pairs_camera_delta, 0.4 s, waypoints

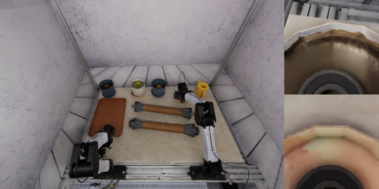R 362 19 1146, 21 6 98, 96 17 -22, 75. L -331 396 868, -64 58 51, -15 -74 65, 74. Camera 924, -5 -65 -76

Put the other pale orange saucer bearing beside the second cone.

R: position x=-1 y=-5 z=-2 rotation rx=+0.7 ry=-0.1 rz=-0.1 grip=-1 | L: position x=-1 y=-1 z=+0 rotation rx=+0.2 ry=-0.4 rz=+0.4 grip=-1
